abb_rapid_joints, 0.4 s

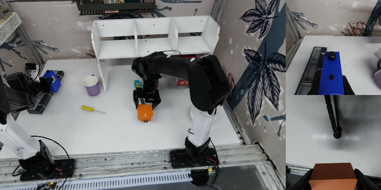R joints 34 98 75 -69 -13 36, 223 -109 99, -17 17 -97, -4 -99 -17, 70. L joints 21 94 36 38 28 5, 426 385 125, 94 -14 -33, -11 -99 9, 28. Camera -227 -69 712, 65 -5 -76, -8 -100 -1
T_ROB_R: MoveAbsJ [34.2,98.2,74.6,-69.5,-13.2,36.1], vmax, fine, tool0;
T_ROB_R: g_MoveTo 69.8;
T_ROB_L: MoveAbsJ [21.1,94.3,35.6,37.7,28.1,4.7], vmax, fine, tool0;
T_ROB_L: g_MoveTo 27.9;

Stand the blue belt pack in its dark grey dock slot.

T_ROB_R: MoveAbsJ [34.3,97.8,75.5,-69.4,-13.2,36.2], vmax, fine, tool0;
T_ROB_R: g_MoveTo 28.7;
T_ROB_L: MoveAbsJ [21.0,93.9,35.6,40.5,27.9,4.9], vmax, fine, tool0;
T_ROB_L: g_MoveTo 0.0;
